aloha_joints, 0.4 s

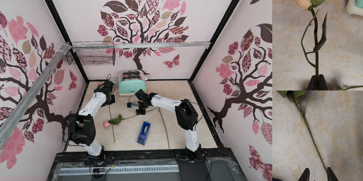R joints 43 119 91 -43 -15 -41, 314 45 74, 4 40 -91, 100 -8 1, 28. L joints -10 95 77 -53 -10 -19, 369 269 147, 36 12 -93, 19 -98 -5, 3. Camera -128 70 884, 64 -2 -77, -3 -100 0
[-0.181, 1.656, 1.340, -0.919, -0.171, -0.326, 0.03, 0.745, 2.084, 1.586, -0.753, -0.269, -0.710, 0.29]

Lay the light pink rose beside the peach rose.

[-0.175, 1.635, 1.332, -0.877, -0.101, -0.252, 0.00, 0.795, 2.298, 1.876, -0.932, -0.355, -0.958, 0.29]
